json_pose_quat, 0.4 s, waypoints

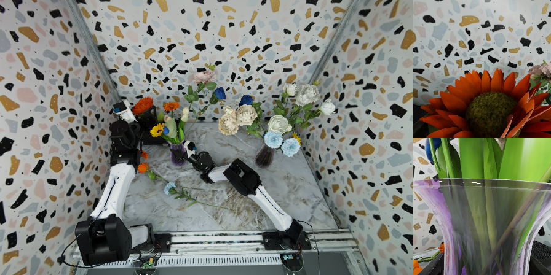R 431 202 149, 53 78 33, 82 -57 1, 75. L 427 309 398, 99 -14 7, -15 -89 43, 92. Camera -130 61 881, 64 -2 -76, -2 -100 1
{"right": {"position": [0.431, 0.202, 0.149], "rotation": [0.377, -0.509, -0.271, -0.724], "gripper": 0.075}, "left": {"position": [0.427, 0.309, 0.398], "rotation": [0.211, 0.674, 0.106, 0.700], "gripper": 0.092}}

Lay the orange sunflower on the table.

{"right": {"rotation": [0.377, -0.509, -0.272, -0.724], "gripper": 0.069}, "left": {"position": [0.426, 0.307, 0.413], "rotation": [0.208, 0.666, 0.099, 0.710], "gripper": 0.093}}
